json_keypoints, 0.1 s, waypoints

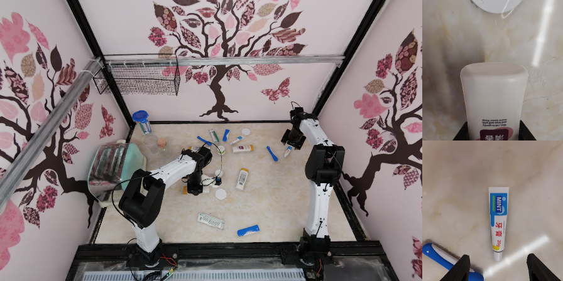R 500 -363 69, 17 -12 -98, -58 -81 -1, 54. L 261 140 56, -3 2 -100, -100 -2 2, 40. Camera -127 63 881, 64 0 -77, -1 -100 -1
{"right": {"points": [479.2, -348.6, 186.4, 521.2, -332.5, 69.2, 478.2, -392.5, 68.8]}, "left": {"points": [263.8, 136.7, 175.5, 230.7, 139.0, 56.3, 290.9, 140.1, 54.8]}}

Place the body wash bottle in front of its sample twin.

{"right": {"points": [478.7, -347.8, 186.7, 520.9, -332.2, 69.6, 478.7, -392.2, 69.4]}, "left": {"points": [252.7, 134.8, 153.1, 231.0, 136.8, 33.0, 275.5, 134.5, 33.2]}}
